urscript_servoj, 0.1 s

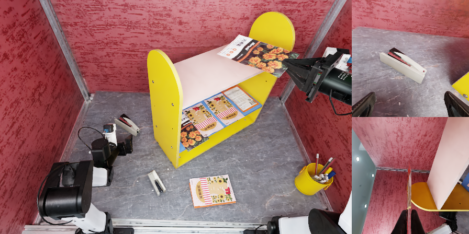R joints -8 79 128 -57 -50 79, 284 -209 577, 74 66 -10, 0 -15 -99, 4. L joints 5 90 20 50 12 -5, 388 305 94, 94 -13 -32, -8 -99 15, 88. Camera -133 64 871, 64 -1 -77, 1 -100 2
servoj([-0.1365, 1.3750, 2.2370, -0.9871, -0.8696, 1.3754]) # right
rq_move(243) # right
servoj([0.0931, 1.5634, 0.3518, 0.8774, 0.2152, -0.0944]) # left
rq_move(0) # left

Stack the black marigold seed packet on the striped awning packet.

servoj([-0.2664, 1.3649, 2.2210, -1.1532, -1.2513, 1.1713]) # right
rq_move(255) # right
